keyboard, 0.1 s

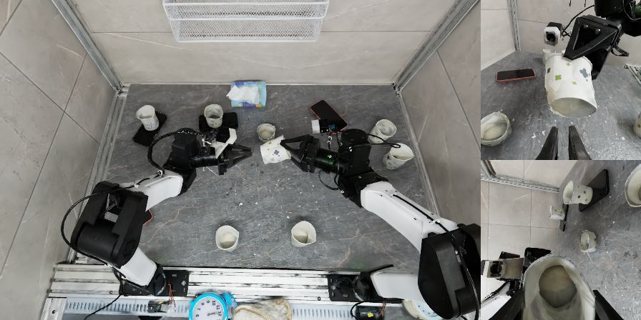R 123 659 339, -85 27 46, 30 95 -1, 56. L 6 672 332, 98 12 15, 17 -11 -98, 12. Camera 842, -2 91 42, 100 2 0

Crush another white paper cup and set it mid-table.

R> a1 s2 j1 x4 L> d1 s1 x1
